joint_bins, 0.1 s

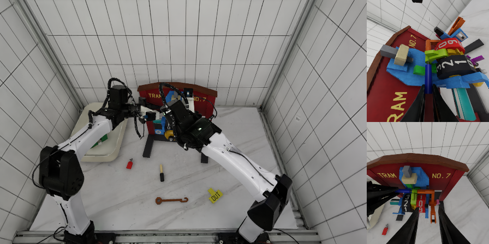R joints 46 94 102 -48 42 31, 376 -80 338, 87 -7 -48, -9 -100 -2, 35. L joints -17 109 95 -13 50 82, 464 35 273, 33 -89 -30, -55 7 -83, 13. Camera -120 -62 880, 64 0 -76, 0 -100 0

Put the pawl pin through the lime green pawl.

128 128 128 128 127 128 98 127 128 127 129 127 127 0
